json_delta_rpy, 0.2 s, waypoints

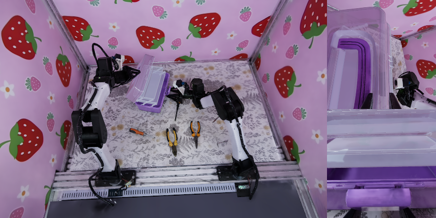R 468 9 50, 27 95 -17, 96 -28 -1, 45. L 485 179 226, 54 -73 -41, -17 -57 80, 19. Camera -166 48 971, 50 0 -87, -4 -100 -3

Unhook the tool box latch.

{"right": {"grip": 0.37}, "left": {"position": {"x": 12.1, "y": 36.6, "z": 6.0}, "rotation": {"roll": -14.0, "pitch": 4.2, "yaw": 1.0}, "grip": 0.08}}
